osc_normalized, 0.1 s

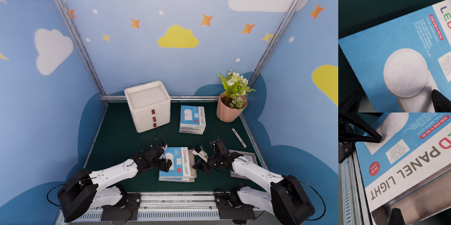R 155 -99 86, -2 79 -62, 78 -37 -50, 0. L 194 79 74, 38 -45 -81, -45 -85 27, 92. Camera -127 59 897, 65 -1 -76, 0 -100 1

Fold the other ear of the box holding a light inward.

[-0.055, 0.005, 0.003, 0.000, -0.004, 0.003, 1.00, 0.000, 0.000, 0.000, 0.000, 0.000, 0.000, -1.00]
